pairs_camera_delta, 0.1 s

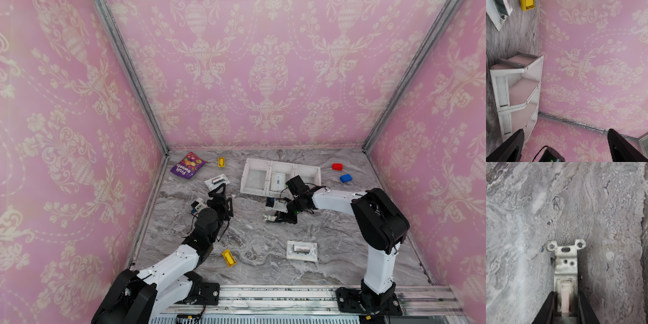R 150 244 931, -53 54 65, 11 -72 69, 22. L -65 122 825, 27 -65 71, -22 -76 -61, 80. Camera 897, -3 -65 -76

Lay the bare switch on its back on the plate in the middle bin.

R: position x=-2 y=-5 z=-2 rotation rx=+1.1 ry=-0.7 rz=+0.4 grip=-22 | L: grip=-1
